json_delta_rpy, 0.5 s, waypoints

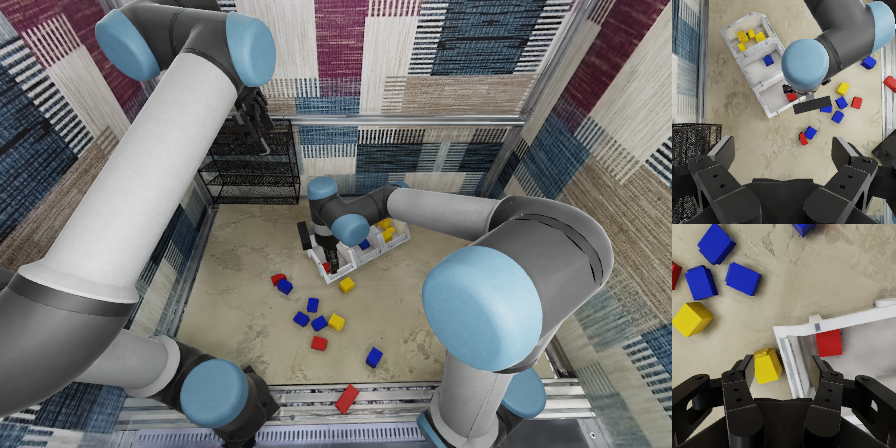R 364 67 114, -15 -6 -99, 96 24 -16, 50. L 440 199 520, 0 -28 -96, -100 0 0, 85. Camera -106 57 884, 63 -1 -77, -2 -100 -1

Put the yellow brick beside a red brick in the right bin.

{"right": {"position": {"x": -145.0, "y": -11.9, "z": -31.7}, "rotation": {"roll": 2.8, "pitch": -8.5, "yaw": -41.7}, "grip": 0.60}, "left": {"position": {"x": 0.0, "y": 0.0, "z": 0.3}}}
